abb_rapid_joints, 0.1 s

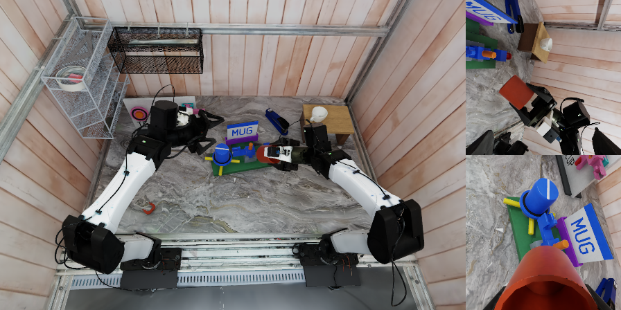R joints 16 74 51 -20 -33 -66, 310 -119 182, 42 69 -59, 86 -10 50, 66. L joints -21 73 68 -23 38 -75, 316 77 314, 44 -81 -38, 21 -31 93, 85. Camera -180 50 950, 54 -3 -84, -3 -100 2
T_ROB_R: MoveAbsJ [16.2,73.9,50.8,-20.4,-32.8,-65.6], vmax, fine, tool0;
T_ROB_R: g_MoveTo 65.7;
T_ROB_L: MoveAbsJ [-20.6,72.8,68.3,-23.2,37.6,-74.6], vmax, fine, tool0;
T_ROB_L: g_MoveTo 85.3;

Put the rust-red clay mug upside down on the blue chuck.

T_ROB_R: MoveAbsJ [19.1,77.2,54.3,-0.2,-44.3,-80.4], vmax, fine, tool0;
T_ROB_R: g_MoveTo 60.5;
T_ROB_L: MoveAbsJ [-17.0,69.6,70.0,-27.5,46.4,-81.8], vmax, fine, tool0;
